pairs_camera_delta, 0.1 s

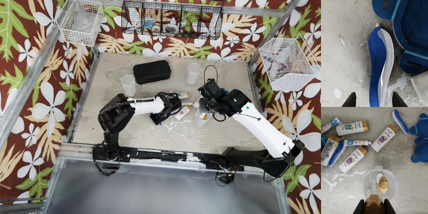R 220 -9 804, -1 -2 100, 100 -1 1, 25. L -15 73 993, -15 32 94, 78 -54 31, 42. Camera 944, 2 -47 -88

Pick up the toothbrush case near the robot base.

R: position x=-5 y=+0 z=+5 rotation rx=+1.4 ry=-0.7 rz=+0.4 grip=-4 | L: position x=+3 y=+3 z=+14 rotation rx=+0.7 ry=+1.1 rz=-0.1 grip=-1
